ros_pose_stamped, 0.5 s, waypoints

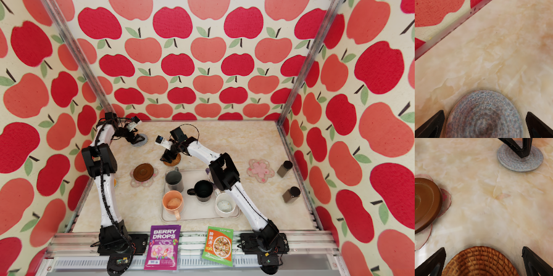R 448 188 37, 15 74 -66, 98 -21 -2, 91. L 585 364 44, 45 -53 -71, -75 -66 1, 92. Camera -126 -50 868, 64 -1 -77, -1 -100 1
right_pose: {position: {x: 0.4481, y: 0.1885, z: 0.0365}, orientation: {x: -0.710, y: -0.569, z: -0.318, w: 0.267}}
right_gripper: {position: 0.0914}
left_pose: {position: {x: 0.5847, y: 0.3643, z: 0.0444}, orientation: {x: 0.844, y: -0.380, z: 0.341, w: 0.162}}
left_gripper: {position: 0.0924}

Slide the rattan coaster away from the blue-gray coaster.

right_pose: {position: {x: 0.4438, y: 0.1934, z: 0.0183}, orientation: {x: -0.708, y: -0.572, z: -0.316, w: 0.268}}
right_gripper: {position: 0.0919}
left_pose: {position: {x: 0.5846, y: 0.3643, z: 0.0441}, orientation: {x: 0.844, y: -0.380, z: 0.341, w: 0.162}}
